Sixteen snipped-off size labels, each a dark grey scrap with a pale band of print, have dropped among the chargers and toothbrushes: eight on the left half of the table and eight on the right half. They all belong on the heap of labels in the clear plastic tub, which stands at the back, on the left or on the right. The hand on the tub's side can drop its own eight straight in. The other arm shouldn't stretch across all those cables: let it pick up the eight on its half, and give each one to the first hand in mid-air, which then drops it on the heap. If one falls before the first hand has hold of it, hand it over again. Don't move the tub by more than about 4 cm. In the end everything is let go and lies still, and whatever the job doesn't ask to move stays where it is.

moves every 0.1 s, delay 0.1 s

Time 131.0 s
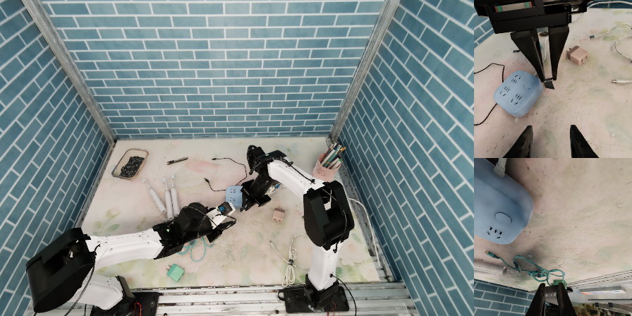C550 R502699357459590483560512421013 L492695349568551553551518416038

R480489499503503506490 L509496521503494496500
R487490500502502506490 L505495515503495496500
R490490501502501505490 L503494513502496497500
R491490500502500505490 L500493510502496497500
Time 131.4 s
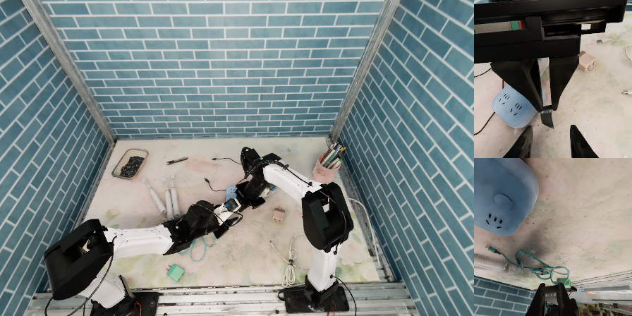C550 R499699357458589484558513420013 L495697352567550555553519417038

R491490500502500505490 L499493509502496497500
R491490500502500505490 L498494508502496498500
R492491500501499504490 L497495508501496498500
R494494499501499503490 L497496507501496499500
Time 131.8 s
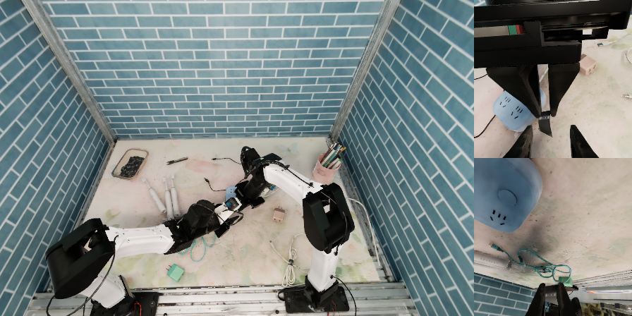C550 R498697357456588485558516420013 L496696353567549555554519418038

R496497500 L497496506501497499500
R498498501 L498497505
R499498501 L498498504
R500498501 L499498502
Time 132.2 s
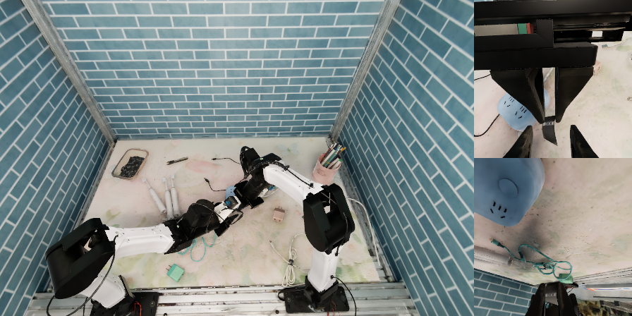C550 R497697356455588485558516420013 L495695354566548558556519420038

L500499500
hold
hold
hold
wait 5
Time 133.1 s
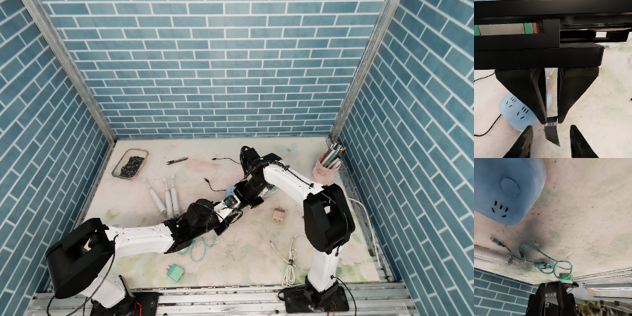C550 R497697357454588485558517420013 L495695354566548558557519420038

hold
hold
L500500500500500500462
L500500500500500500462
L500500500500500500484
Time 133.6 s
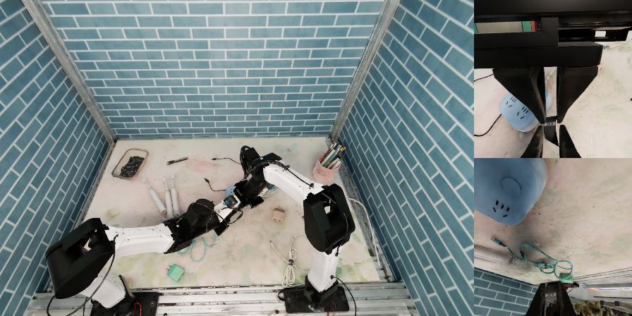C550 R497696357454588485557516420013 L495695355566548558557519420013

L500500500500500500488
L500500500500500500488
L500500500500500500488
R502500503500500500524 L496499498
R505499505500500500524 L492497497
R513499518504495499520 L473493503497498500490
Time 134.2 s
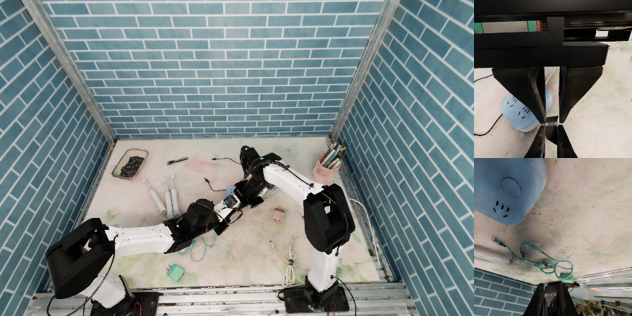C550 R497696357454588486558517420025 L495695355566547559557519420013

R521501528507490497500 L453489508494495501490
R530506542514480493500 L431492520489488503490
R535516548519471488500 L422499524484484505490
R537523548522462484500 L420510527479482506490
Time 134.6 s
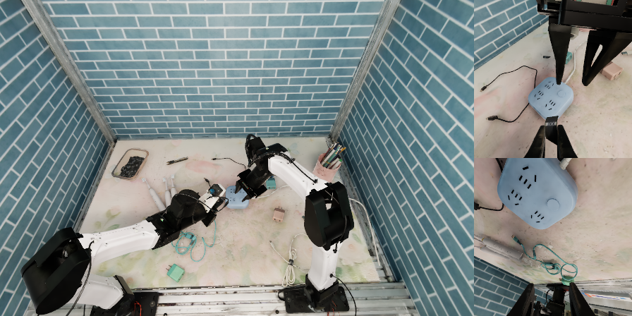C550 R502691370455589495568530433035 L476687363558548566568515429013

R537525547523457481500 L421513529477480505490
R537525549523454479500 L425509532479479503490
R537526550522453477500 L427507532481478501490
R537529552520453476500 L429510534482477501490
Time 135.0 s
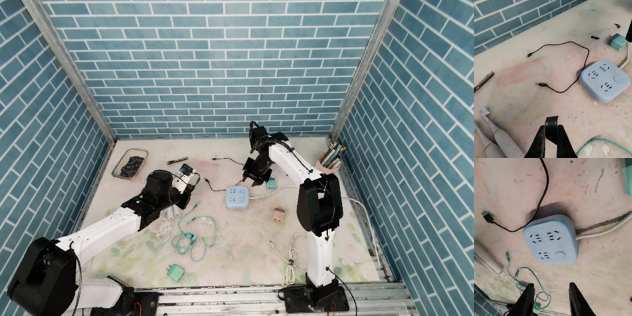C550 R509693385468595504590532470035 L453686376540559570583508445013

R538531553518454475500 L429516535482477501490
R538535554514458475500 L429518536485477500490
R538538555512461476500 L429517538487476499490
R535542550506472481500 L429516540491477499490
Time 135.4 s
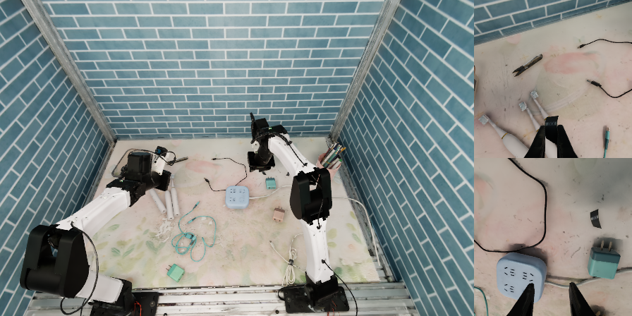C550 R518698406484597518597512522035 L425687392518568571596502474013

R532545544502481486500 L429515543493478499490
R526548532498489491500 L428516544495480500490
R520550520496494494500 L428517545496482500490
R514547507494497496500 L430522544496487500490
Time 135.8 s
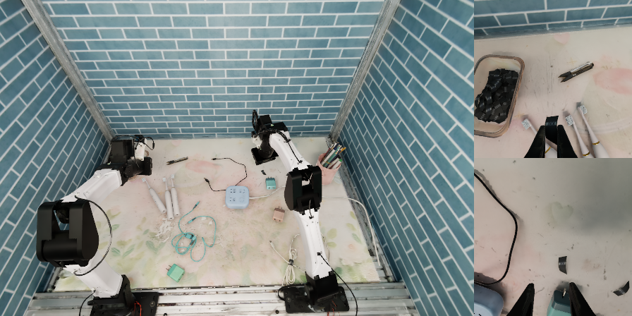C550 R525707419490597521593501537035 L401689409502570571600500496013

R508543502495499497500 L431526544497492500490
R505537502497500498500 L443534536496497500490
R505536502497501498500 L456540529496501499490
R505533500497502498500 L480542515496504499490
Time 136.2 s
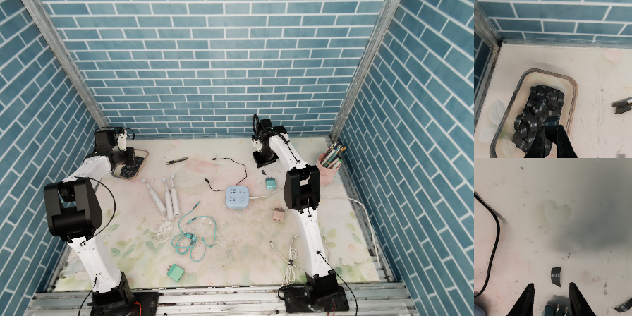C550 R526713419491598519592501539035 L378697423493571570600501509013

R505530500497502499500 L495540506497505499490
R506529498496502499500 L504530501499505500490
R506525498496502499500 L506522500500504500490
R505522499497502499500 L505519499499504500490
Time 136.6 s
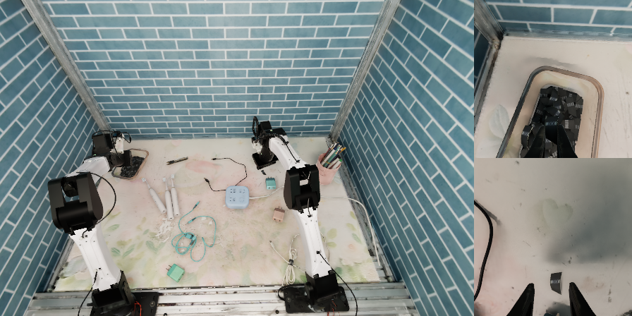C550 R526715420491598520592500539035 L375703425494571570600500508013

R505523498496502499500 L505518498498503499490
R506523498496502499500 L506519496497503499490
R506523497496502499500 L506519496496503499490
R505522497496502499500 L506519495496503499490
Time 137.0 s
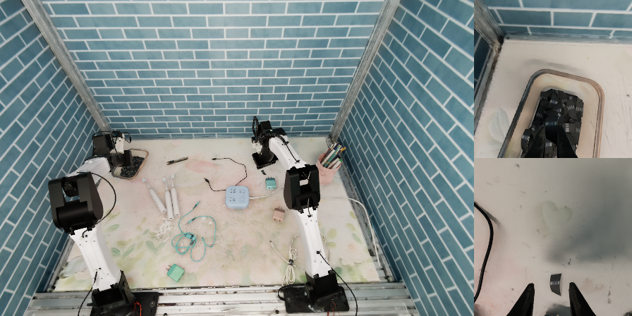C550 R526715420491597520592500539035 L375703425494570571600501507013

R505520497496501499500 L506520495496503499490
R503512499 L505518495496503499490
R501503500 L504512496497502499490
L503504499
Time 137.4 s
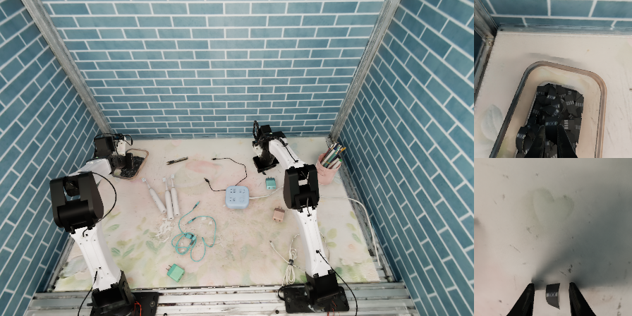C550 R527721419492598517592501539035 L376707424496572569600500506013

hold
R500498500
hold
hold
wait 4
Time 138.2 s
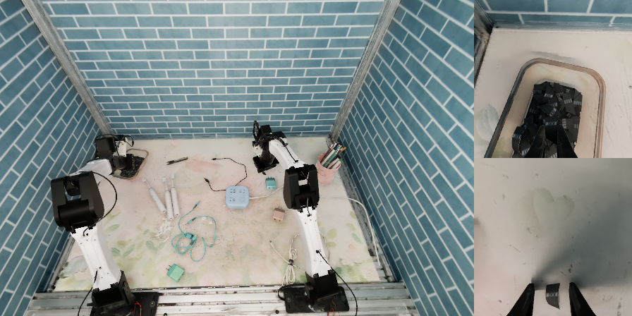C550 R527721419492598517592501539035 L376708424497573569600500505013

hold
hold
L499498500
R500501500 L499494500501500500526
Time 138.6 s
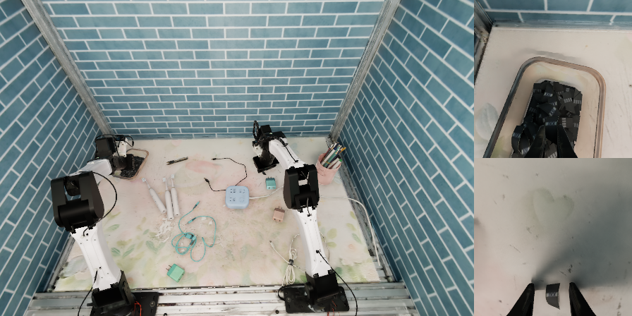C550 R527721419492598517592501539035 L376709424497573568600500505013

R500504499499501499500 L499491501501500500526
R501506499 L503476497501500500521
R501509498 L507461495
R501511498498500499500 L524452483502507501500
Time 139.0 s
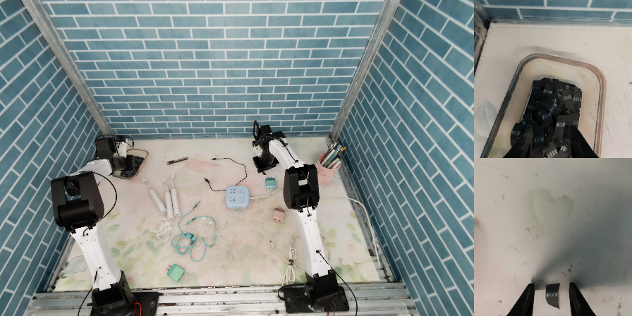C550 R527721419492598517592501538035 L377709422498575566600499504038

R501514497497500499500 L539445473504513501500
R501517496496500499500 L552452463505519501500
R501519496496500498500 L558468456503523500500
R501522495495500498500 L559483455503525500500
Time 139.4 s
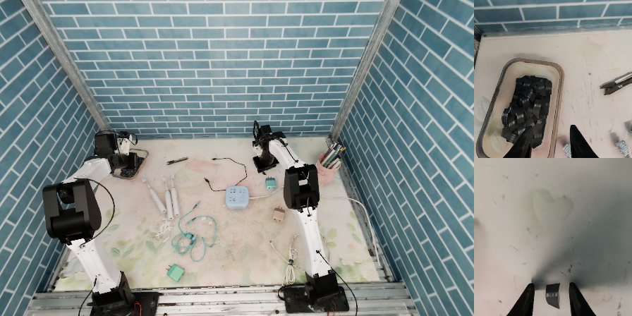C550 R527721419492598517592501538035 L389696415506573568600500492038

R502524495495500498500 L558488455503526500500
R501524495495500498465 L559486456506526500500
R501524495495500498465 L559481458509526499500
R500515495495500499484 L560480459511525499500
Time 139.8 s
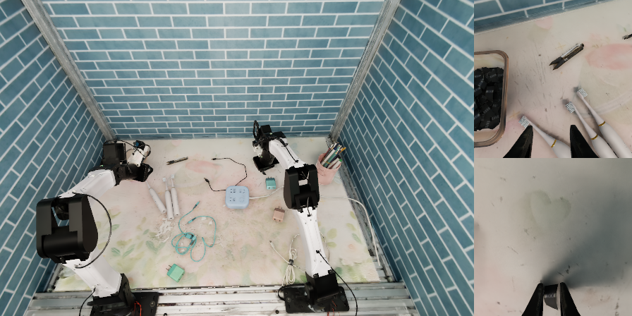C550 R527721420493598518592500538015 L408695400523573564594499467038

R500509496497500500488 L559481461513525498500
R499498497498500500488 L559482462515524498500
R499487498499500500488 L559483463515523498500
R497468493499502501490 L559483463516521498500
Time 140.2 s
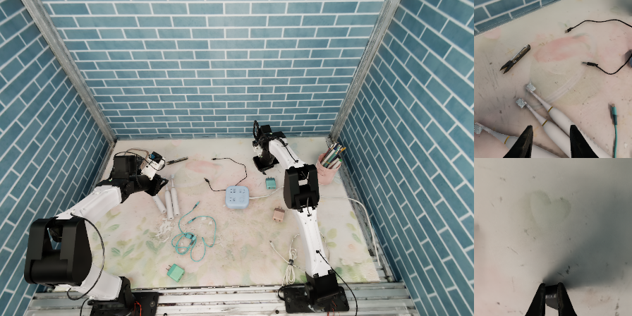C550 R528721419493598517592500538013 L430693384543567560581501442038

R494449489498504503490 L559482464517520497500
R485442469492520511490 L558484464518517496500
R477439450486536518490 L557484466517515496500
R468450430476549524490 L556485468517512496500
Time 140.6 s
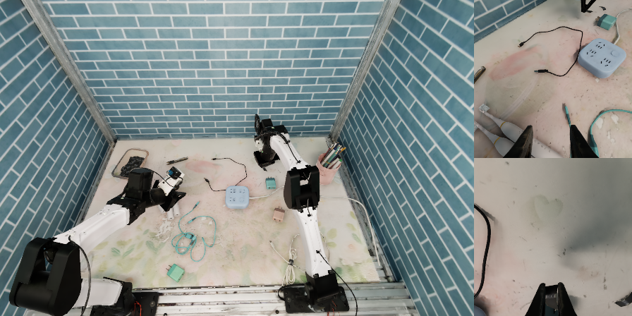C550 R527709415491598514597506524013 L451692369558560556565508424038

R459454423472557527490 L555484471516509496500
R453463422469560526490 L553486473514504495500
R452470421466562525490 L552486475512500495500
R450476423467557521490 L550488480510496495500
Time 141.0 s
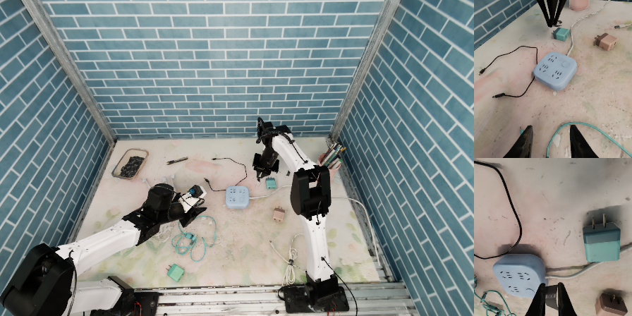C550 R518701390474596494591523464013 L472692355567554551551515416038

R449478425469553518490 L548489484507493495500
R449478434478539514490 L541496496505490496500
R451480442486527511490 L535499505503489496500
R459481459494516509490 L526494519504489495500
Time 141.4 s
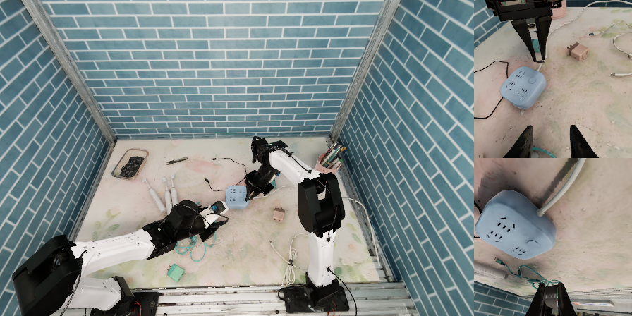C550 R506700365460590483565515426013 L488695347568554550549518415038

R467484470498510507490 L521490526505491494500
R477486485500506505490 L515488526505492493500
R484487492500504504490 L513489522504494494500
R489487496500503504490 L509489517504495494500
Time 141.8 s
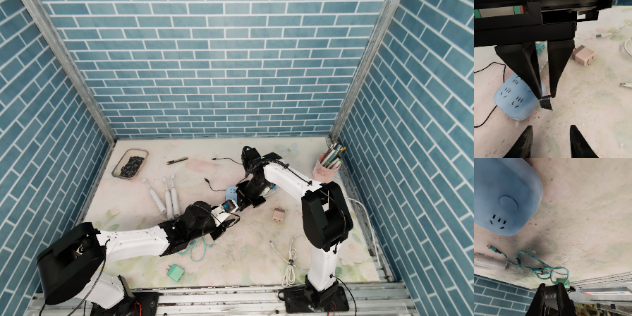C550 R499699358457589484559515421013 L493697351566552554553519417038

R493488496500501504490 L507488515504496495500
R494488495500500503490 L504487512504496495500
R494487495501499503490 L503487511503496495500
R494487495501499503490 L503487511503496495500
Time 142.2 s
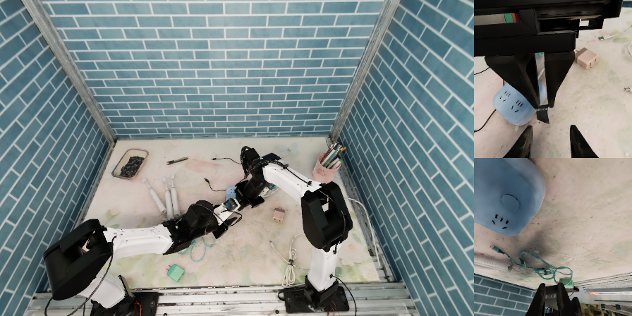C550 R498699358457589485558515420013 L494697352566551555553519418038

R494487495501499503490 L502488511503496496500
R495488495500499503490 L502488510503496496500
R497492497 L502490508502497496500
R499496498 L501493505501498497500
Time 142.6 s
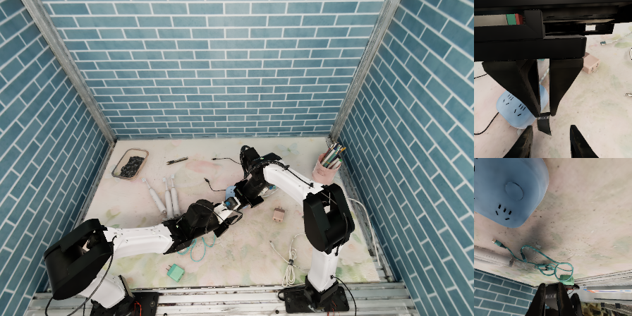C550 R497696357454588486558517420013 L495695354566548557555519419038

R500498499 L500497503
hold
R500498501
R499498502
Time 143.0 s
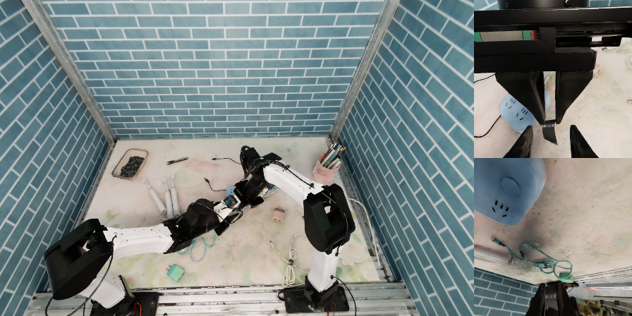C550 R497696357454588485558516420013 L495694354567547558556518420038

R499498502
hold
hold
hold
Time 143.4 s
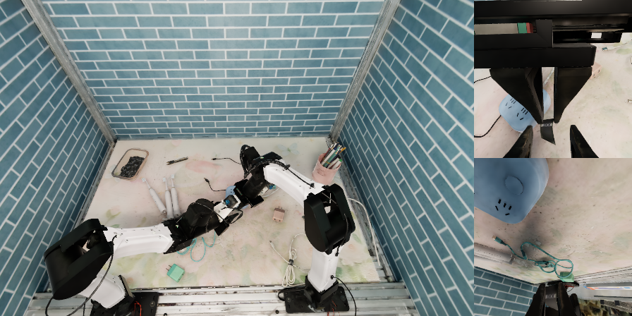C550 R497696357454588485558517420013 L495694354567547558557518420038

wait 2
L500501500500500501463
L500501500500500501463
L500501499500500501484
L501501498500501501488
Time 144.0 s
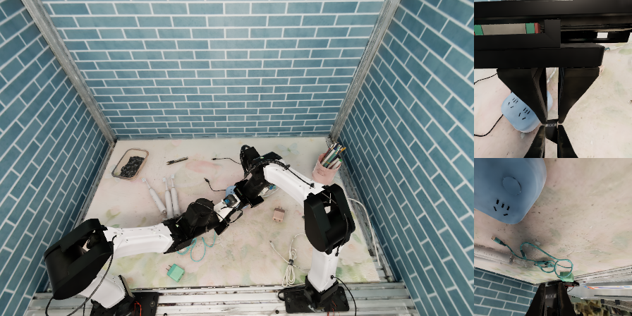C550 R497696357454588485557516420013 L495694355566547559557519420013

L501501499500501501488
L501501498500501501488
R502500504501500500524 L497500497
R505500506501500500524 L493498496
R518499517503498498520 L473493501497498501490
R531500527504497496500 L454488506495495501490
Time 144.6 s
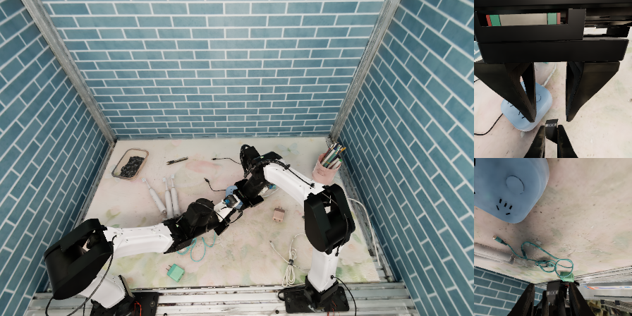C550 R497694358454588486558519421035 L494694355565549558557518420013

R547504540507494490500 L431486517490488501490
R557512545508490484500 L421492521486484503490
R562518544509486478500 L418504524481480504490
R564520542510484476500 L420508525478479504490
